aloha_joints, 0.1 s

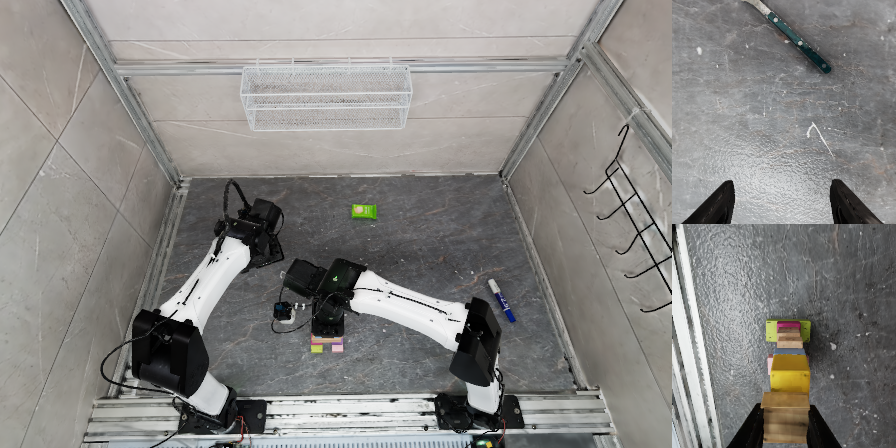R joints 63 113 103 -73 -4 -27, 174 62 144, -1 14 -99, 100 0 -1, 29. L joints -18 93 79 -60 -12 -37, 349 228 149, 31 12 -94, 35 -94 -1, 61. Camera -86 39 964, 55 -1 -83, -2 -100 0
[-0.319, 1.629, 1.376, -1.050, -0.216, -0.639, 0.65, 1.105, 1.966, 1.805, -1.283, -0.072, -0.469, 0.31]

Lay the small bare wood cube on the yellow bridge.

[-0.319, 1.629, 1.376, -1.050, -0.216, -0.639, 0.65, 1.097, 1.954, 1.779, -1.261, -0.071, -0.469, 0.08]
